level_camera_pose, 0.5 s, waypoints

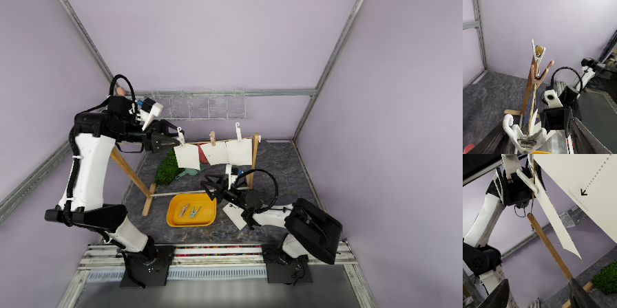R -103 486 267, -86 -40 33, 5 56 83, 62. L -181 324 340, 99 17 2, 6 -24 -97, 63. Camera 792, 0 77 64, 100 0 0
R474622317414460533505556583062 L455581335599517502506476403063

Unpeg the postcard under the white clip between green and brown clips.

L457583340599515498508441420038
